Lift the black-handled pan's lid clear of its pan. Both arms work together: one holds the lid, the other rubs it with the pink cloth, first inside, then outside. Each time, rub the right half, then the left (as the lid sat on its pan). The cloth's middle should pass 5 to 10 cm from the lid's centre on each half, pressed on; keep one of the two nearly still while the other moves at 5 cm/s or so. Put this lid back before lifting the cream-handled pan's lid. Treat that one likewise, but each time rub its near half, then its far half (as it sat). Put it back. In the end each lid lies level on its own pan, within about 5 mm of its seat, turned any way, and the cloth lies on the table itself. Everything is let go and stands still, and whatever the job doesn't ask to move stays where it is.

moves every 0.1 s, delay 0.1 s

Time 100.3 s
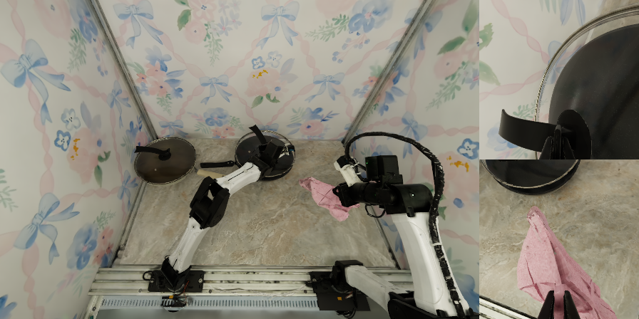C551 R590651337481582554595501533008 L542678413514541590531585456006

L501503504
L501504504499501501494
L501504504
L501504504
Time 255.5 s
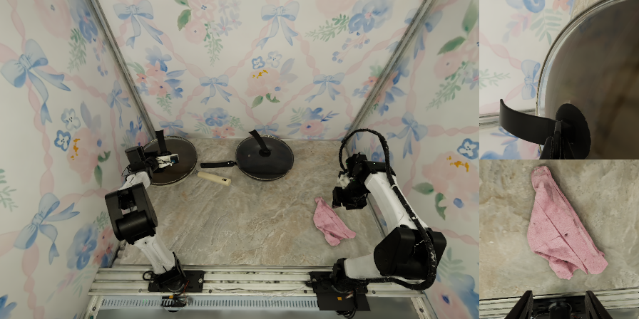C551 R609686337500600500599500487049 L415685406516545588516587453006

L498522502495499497495
L498522502495499497495
L498522502495499498495
L499520501496499498495
L499514499497499498495
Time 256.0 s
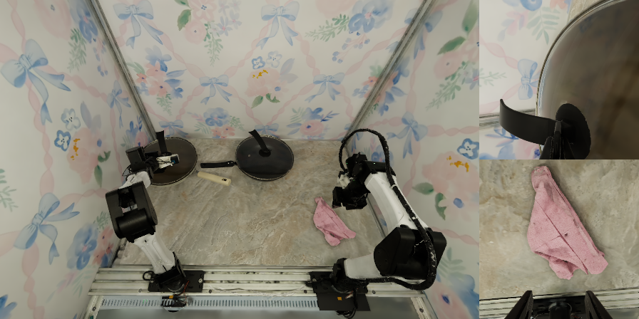C551 R609686337500600500599500487049 L415687407516545588517586452006

L500500500500500500495
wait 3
L500498499
L500495499501500500495
L500493499
L501491499502500501495
L501489499
L502489499
L501489498
L501490497501500501495
L501491496
L502492496500500500495
L502492496
L502492496
L502492495
L502492495
L502493496
L503493496
L503493496
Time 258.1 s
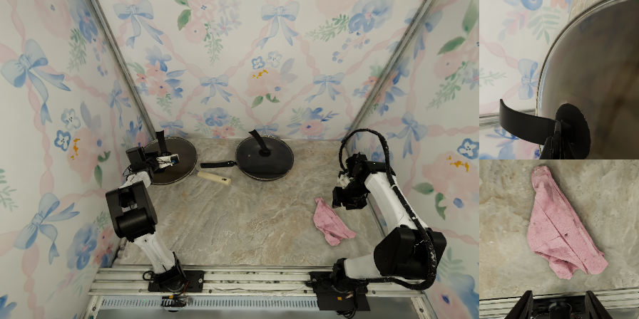C551 R609686337500600500599500487049 L415687407516545588517586452006

L502494497
L500495499
L500498500
hold
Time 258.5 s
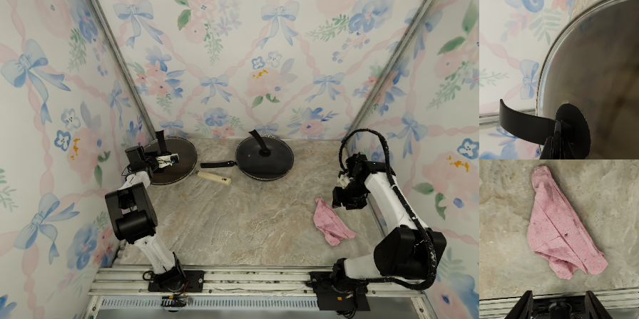C551 R609686337500600500599500487049 L416685406516546588517586452006

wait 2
L499503500
L499504500499500500495
L500506501
L500507501
L500508501
L499509501
L499509501498500499495
L499510501
L500510501
L500510501
L500510501
L500510501
L500510501
L499510501
L499509501
L500509501
L500507501
L500503501
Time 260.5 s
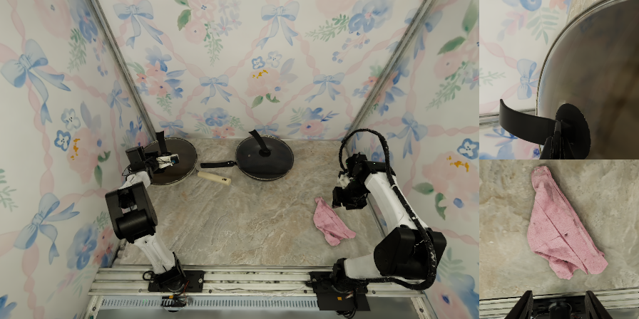C551 R609686337500600500599500487049 L415687406516547587518585451006

L500502500
L500502500
L501502500500500500525
L501502500500500500525
L501504499499500500518
L501512495494500498500
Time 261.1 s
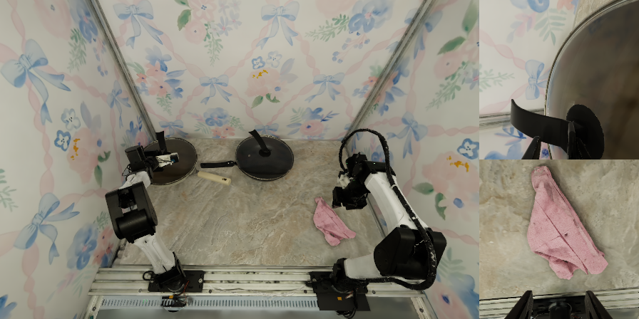C551 R609686337500600500599500487049 L415684408515542589516588455030

L501512495494500498500
L501512495494500498500
L502512495494500498500
L502512495495500498500
L501508494495500498514
L500506491496499498514
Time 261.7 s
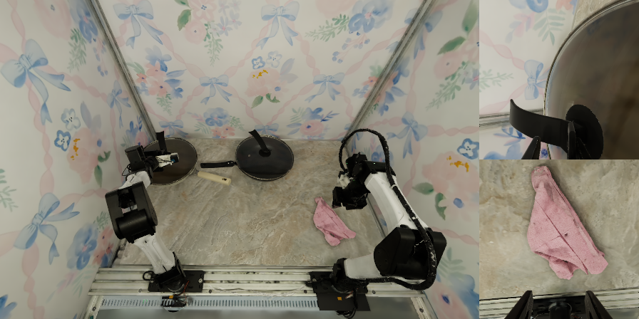C551 R609686337500600500599500487049 L415684408516543589516588455033

L500505487495499498518
L500506481494499498510
L499504474494499498505
L497505469493499497500
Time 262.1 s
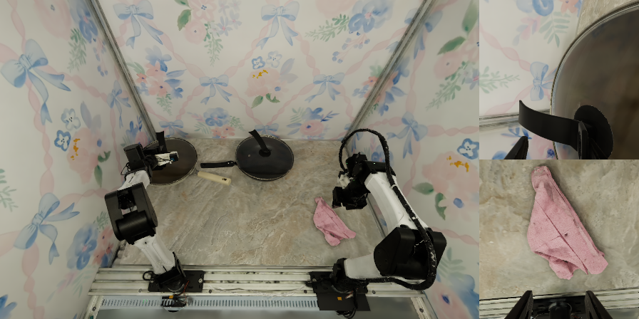C551 R609686337500600500599500487049 L415681407516542589515589456053

L496504467494499497500
L497506468494499497500
L500517470491499496500
L502525472489499495500
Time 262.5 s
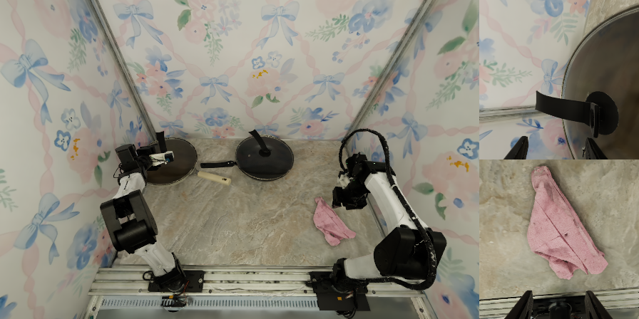C551 R609686337500600500599500487049 L413673402515538591514591460053

L502528475489499495500
L502527476489499495500
L502525477490499496500
L502525479490499496500
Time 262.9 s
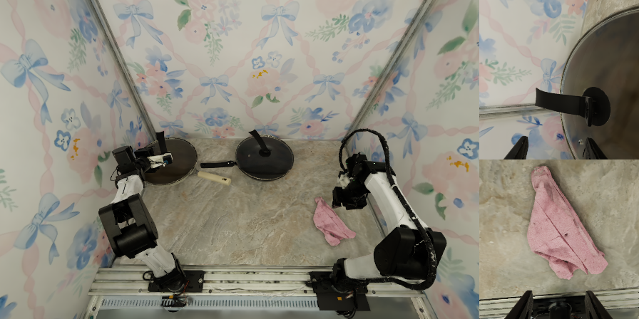C551 R609686337500600500599500487049 L413672398516539591514590459053

L502525479490499495500
L501525478490499495500
L501527480490498495500
L502528482490498495500
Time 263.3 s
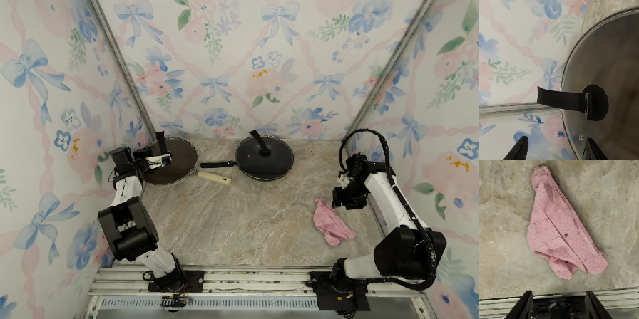C551 R609686337500600500599500487049 L412671396516539591513590459053

L503528485490499495500
L503529486490499495500
L503529486490499495500
L502528486491498495500
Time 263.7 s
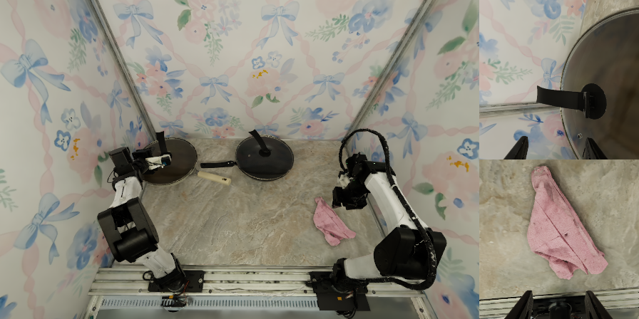C551 R609686337500600500599500487049 L412671395516540590514590458053

L502524488492498496500
L501515492495499497500
L500505497
L498500499
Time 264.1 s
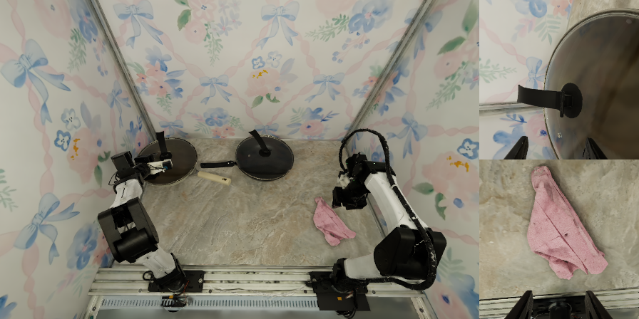C551 R609686337500600500599500487049 L413677392517545587518586452053

L499499500
hold
hold
hold
